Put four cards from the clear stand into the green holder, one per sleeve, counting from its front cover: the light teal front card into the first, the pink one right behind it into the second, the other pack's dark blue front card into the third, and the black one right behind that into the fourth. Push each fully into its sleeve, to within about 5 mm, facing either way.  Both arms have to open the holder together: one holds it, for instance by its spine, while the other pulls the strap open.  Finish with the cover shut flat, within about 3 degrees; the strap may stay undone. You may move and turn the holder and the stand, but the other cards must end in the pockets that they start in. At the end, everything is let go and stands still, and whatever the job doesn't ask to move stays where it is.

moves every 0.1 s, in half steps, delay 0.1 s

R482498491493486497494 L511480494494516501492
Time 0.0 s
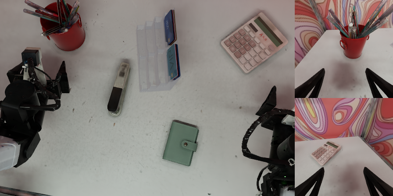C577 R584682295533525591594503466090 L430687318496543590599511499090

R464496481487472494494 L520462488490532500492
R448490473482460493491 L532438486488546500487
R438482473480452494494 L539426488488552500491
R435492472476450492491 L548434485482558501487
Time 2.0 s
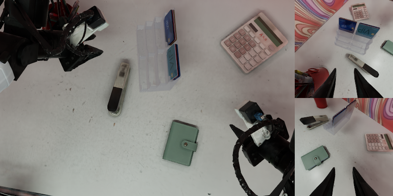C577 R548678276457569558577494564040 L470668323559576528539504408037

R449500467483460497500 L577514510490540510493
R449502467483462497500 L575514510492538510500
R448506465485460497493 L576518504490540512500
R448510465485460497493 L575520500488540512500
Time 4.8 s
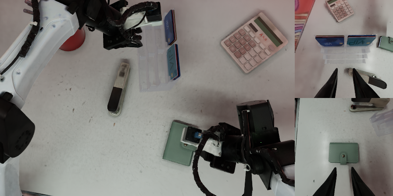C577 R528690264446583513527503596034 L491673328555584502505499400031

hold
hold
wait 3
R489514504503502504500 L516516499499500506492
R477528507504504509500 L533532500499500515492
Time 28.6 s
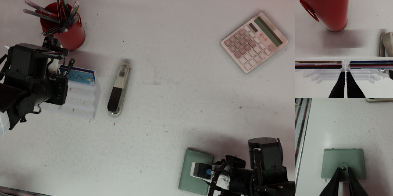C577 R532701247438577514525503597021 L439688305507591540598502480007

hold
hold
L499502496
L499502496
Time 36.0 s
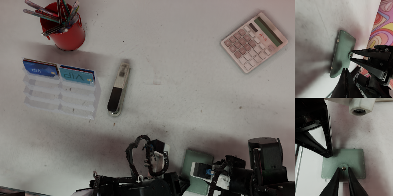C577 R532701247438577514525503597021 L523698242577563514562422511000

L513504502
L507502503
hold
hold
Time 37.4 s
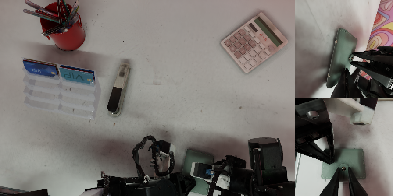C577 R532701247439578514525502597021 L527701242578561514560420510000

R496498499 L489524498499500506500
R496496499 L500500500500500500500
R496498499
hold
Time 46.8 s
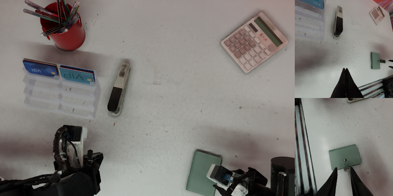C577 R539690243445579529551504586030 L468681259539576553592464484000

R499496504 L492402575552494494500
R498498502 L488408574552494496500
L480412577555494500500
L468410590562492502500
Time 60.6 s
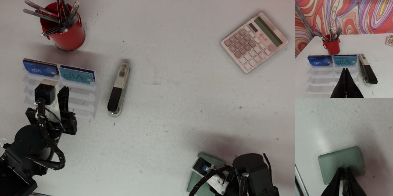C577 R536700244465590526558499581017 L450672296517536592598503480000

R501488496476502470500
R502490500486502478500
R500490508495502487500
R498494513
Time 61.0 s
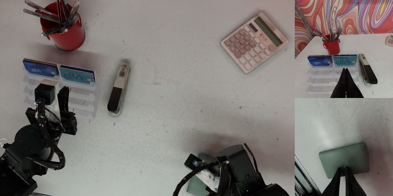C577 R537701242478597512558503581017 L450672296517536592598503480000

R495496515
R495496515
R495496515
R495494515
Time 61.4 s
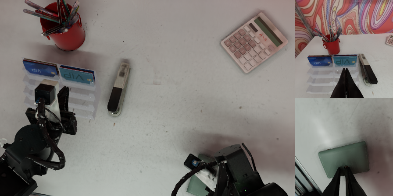C577 R537701241480597511559503581017 L450672296517536592598503480000

R495494515
R495494515
R495494515
R495494515
R495494515
R495494515
R495494515
R495490515
R495484515
R494480513
R492478514
R491478516506500501500
R488478521509500502500
R486478523509500504500
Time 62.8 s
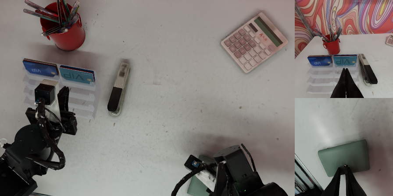C577 R538701240482598509559503581017 L450672296517536592598503480000

R485478527511498506500
R483478528511498506500
R483478530512498508500
R481478530514498508500
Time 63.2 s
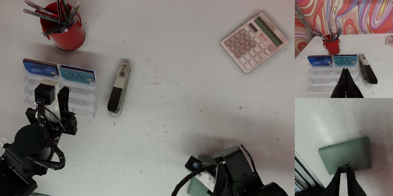C577 R539701238484598507559505580017 L450672296517536592598503480000

R480480534514498508500
R482482532514498508500
R487486525511500506500
R491494516509500504500
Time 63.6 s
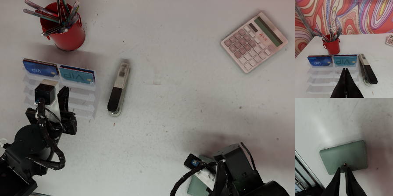C577 R538699241482598510559503581017 L450672296517536592598503480000

R494496509505500503500
R497498505
hold
hold
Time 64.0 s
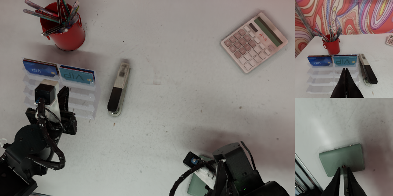C577 R537699243481597512559502581017 L450672296517536592598503480000

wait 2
R500504498
R500508498
R500512498
R501516496
R502518491
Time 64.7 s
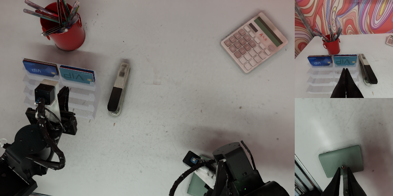C577 R536699243480597514559501581017 L450672296517536592598503480000

R504522489
R506522487
R506520487494500499500
R506518487493500497500
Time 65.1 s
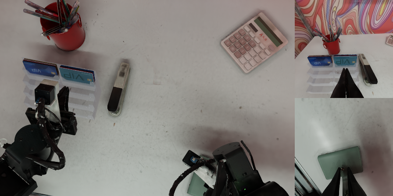C577 R536699244479597515559500581017 L450672296517536592598503480000

R505518485493500497500
R505518485493500497500
R506518487493500497500
R504514487493500497500
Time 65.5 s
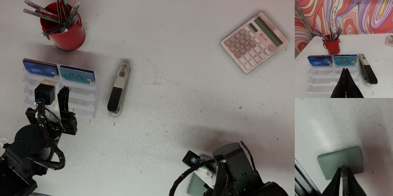C577 R536700244480597514559500581017 L450672296517536592598503480000

R502508491
R501502496
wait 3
R500502498
R500504498
R500504498500500500492
R500502500500500500492
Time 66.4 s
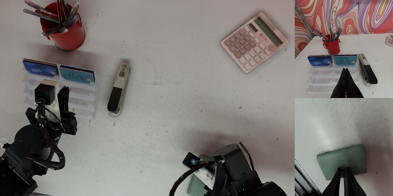C577 R537701242481597512559501581014 L450672296517536592598503480000

R500502500500500500495
hold
hold
hold
R500502500500500500491
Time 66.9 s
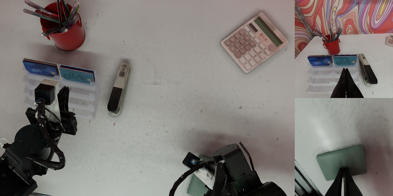C577 R537701242481597513559501581009 L450672296517536592598503480000

R500502500500500500491
R500502498498500500495
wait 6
R500492498497500493496
R498484498493500483496
R496474501489500476496
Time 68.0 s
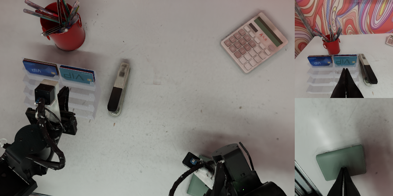C577 R536701242483598512559501581005 L450672296517536592598503480000

R498468502486500470496
R501464506489502465496
R503462507491504463496
R509468506494504471496
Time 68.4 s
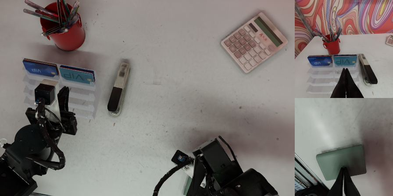C577 R533698242494600504556500583005 L450672296517536592598503480000

R515476505498506480496
R519482504502506487496
R515484505502504491496
R512484508505502493496
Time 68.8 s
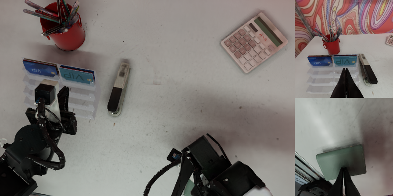C577 R534697242501600501557498582005 L450672296517536592598503480000

R510484508505502493496
R508484509505502495496
R504488509
R501492506
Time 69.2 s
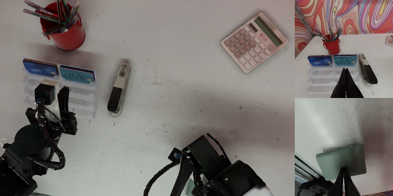C577 R535696243505600502558496581005 L450672296517536592598503480000

R499494504
R498496502
R496496503
R496498503
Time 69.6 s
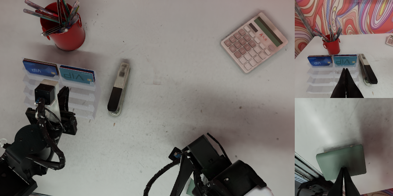C577 R535695243505600502558495581005 L450672296517536592598503480000

hold
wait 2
R498500502497500493496
R498502502493500483496
R498506500489500474496
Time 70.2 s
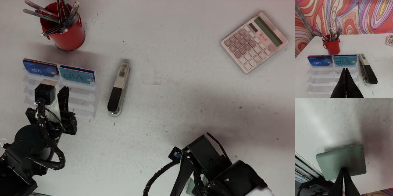C577 R534694244505600503558494581005 L450672296517536592598503480000

R505514493483500467496
R514514487486500472514
R516508489490502482510
R520506486493502487507
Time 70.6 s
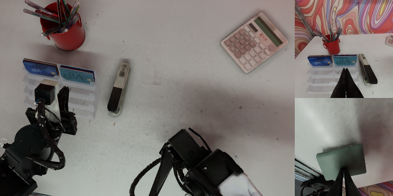C577 R532695245516599500557491582016 L450672296517536592598503480000

R516506489494502491500
R512508489495500493500
R510508490495500493500
R510508490495500495500
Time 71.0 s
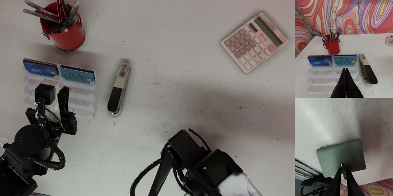C577 R533694245517599499557491582014 L450672296517536592598503480000

R517496491496500499500
R520482490499498504500
R527480493505494517500
R529482494512490532500
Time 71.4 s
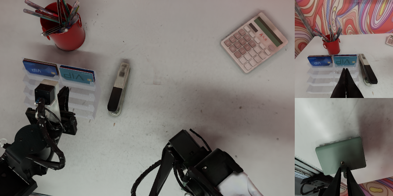C577 R535694244518598499557491582014 L450672296517536592598503480000

R529490494516486542494
R518498501518482550494
R508502509520478553500
R502502512523476557500
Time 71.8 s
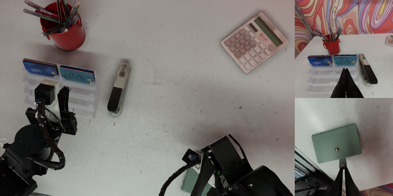C577 R543692242502600505558495581008 L450672296517536592598503480000

R499500515526474558500
R495498515528472560500
R491500516532472559500
R489500514534470559500
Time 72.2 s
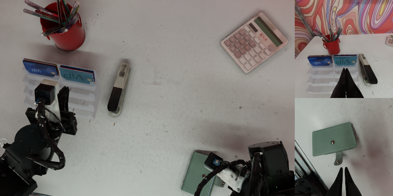C577 R548693242477597513557503582007 L450672296517536592598503480000

R484502513538472560492
R483502516540472561492
R481504516542474561500
R481504516544474561500
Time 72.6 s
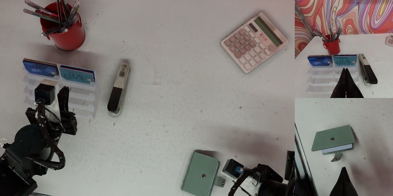C577 R551697242453586520553509584000 L450672296517536592598503480000

R481504516548478558500
R481500516547480552500
R481492516544484540500
R479488518538486529500
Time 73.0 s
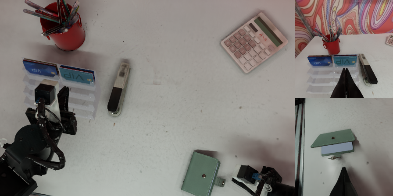C577 R551701242433569526546512588000 L450672296517536592598503480000

R476490515532490520500
R476494511523494516500
R477500508517498515500
R479500508515498515500
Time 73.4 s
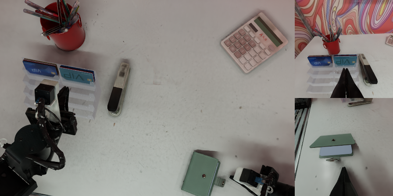C577 R550702244428562530542506591000 L450672296517536592598503480000

R481496506513500514500
R485490505511500512500
R484488503509500513500
R486486503509500513500
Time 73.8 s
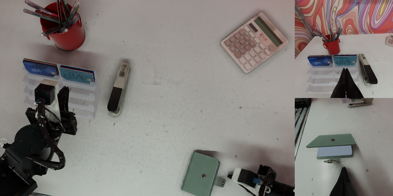C577 R550704245427561531541504591000 L450672296517536592598503480000

R486486503507500513500
R487488498504500511500
R489492498503500507500
R493496497
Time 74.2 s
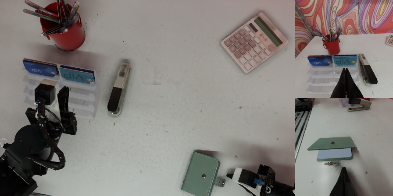C577 R548702245425557532541503591000 L450672296517536592598503480000

hold
hold
hold
hold
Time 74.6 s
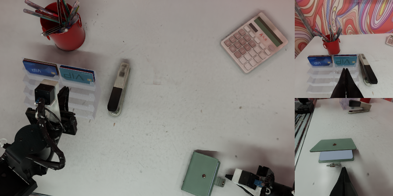C577 R547702245423555532541503591000 L450672296517536592598503480000

R489496508502498498500
R477494517502494498500
R468490523501494496500
R468490525499496496500
R471488528
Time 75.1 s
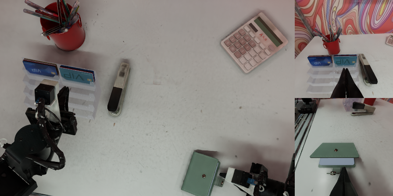C577 R543701246422555529535502593000 L450672296517536592598503480000

R471488528497504496500
R471486528497506496500
R470486526497508494500
R466486527497510493500
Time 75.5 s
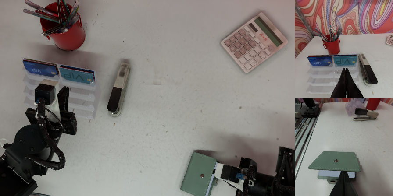C577 R535697248420554525532503595000 L450672296517536592598503480000

R463486528497512493500
R455488531498512492500
R452492536501514494500
R447500541503516493500
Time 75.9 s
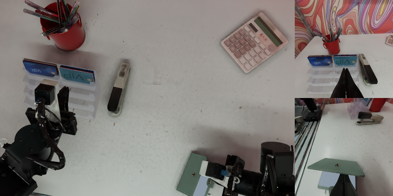C577 R527695249420556522530505595000 L450672296517536592598503480000

R446504545505518495500
R448510549507518495500
R455514551507520497500
R469508551511520496500
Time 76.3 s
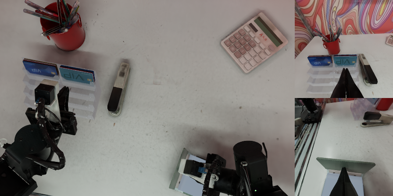C577 R517697249421558519529508595000 L450672296517536592598503480000

R475506552514518497500
R479502549514516499500
R480504547514514499500
R484498544514512499500
